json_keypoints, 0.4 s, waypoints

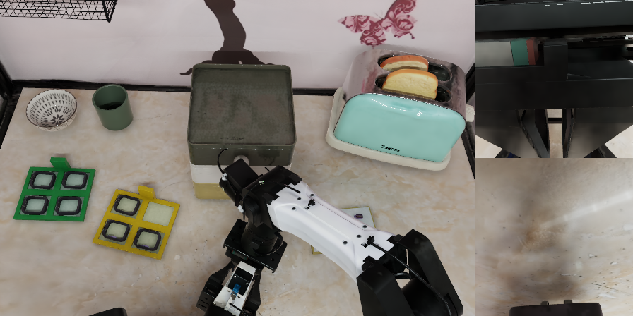R 272 -27 53, -22 20 -95, -44 -89 -8, 13. L 262 -23 60, 88 -40 -25, -44 -89 -13, 49. Camera 5 0 867, 54 -1 -84, 1 -100 2
{"right": {"points": [298.2, -51.0, 168.0, 278.9, -12.3, 54.9, 264.4, -41.7, 52.1]}, "left": {"points": [156.2, 24.4, 90.0, 246.8, -54.1, 55.2, 277.1, 7.4, 63.9]}}

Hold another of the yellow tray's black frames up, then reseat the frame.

{"right": {"points": [308.4, -54.7, 143.0, 289.7, -24.7, 27.9, 281.0, -42.7, 26.3]}, "left": {"points": [153.4, 24.5, 111.4, 248.2, -49.3, 85.2, 271.7, -0.9, 89.4]}}
